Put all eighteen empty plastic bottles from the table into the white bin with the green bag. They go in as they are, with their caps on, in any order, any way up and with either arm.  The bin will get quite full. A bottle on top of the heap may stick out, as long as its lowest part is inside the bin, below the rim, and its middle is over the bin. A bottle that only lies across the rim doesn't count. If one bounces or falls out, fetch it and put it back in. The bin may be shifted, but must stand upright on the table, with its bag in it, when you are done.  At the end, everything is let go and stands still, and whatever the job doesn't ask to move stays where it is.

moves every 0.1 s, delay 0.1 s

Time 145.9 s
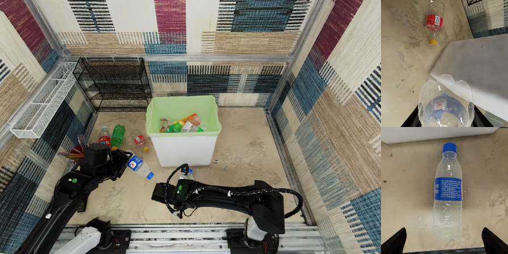C553 R493704317505591542600499491092 L435671344533562571552425541052

R508494508508502497500 L526422512539523502490
R508494508508502497500 L529414517539523504490
R508494508508502497500 L531404521540523506490
R507495507507502497500 L534402528538523509490
R505495505505501498500 L537407534536522512490
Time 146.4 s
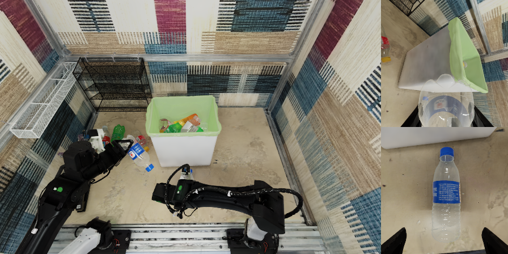C553 R494704318506589545599498489092 L443642347551533579560420494052

R504496502503500498500 L541419542532521516490
R503498501 L542427546531520518490
R502499500 L543437551530519521490
L543442551530518523490
L544462550528518527490
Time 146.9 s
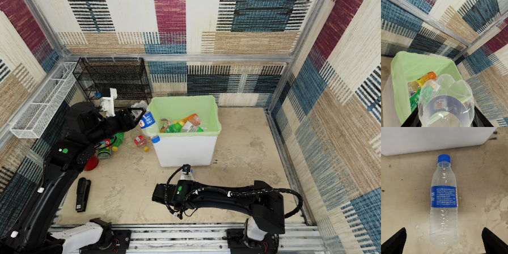C553 R495703319508587548599497489092 L459616366564522574570443456052

L546481549526518530490
L546511546521518534490
L547530544518519536490
L545549537514520537490
L542559533511520537490
